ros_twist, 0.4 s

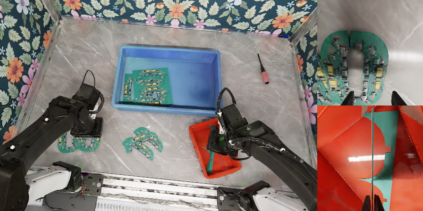R 169 -177 49, 3 22 -97, -17 -96 -22, 2. L 178 267 41, 0 0 -100, 8 -100 0, 44. Camera -10 16 824, 38 2 -92, 10 -99 2

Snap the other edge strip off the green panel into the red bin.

right_twist: {linear: {x: 0.000, y: 0.000, z: 0.000}, angular: {x: 0.00, y: 0.00, z: 0.00}}
right_gripper: {position: 0.000}
left_twist: {linear: {x: -0.001, y: 0.000, z: -0.025}, angular: {x: 0.00, y: 0.01, z: 0.03}}
left_gripper: {position: 0.044}
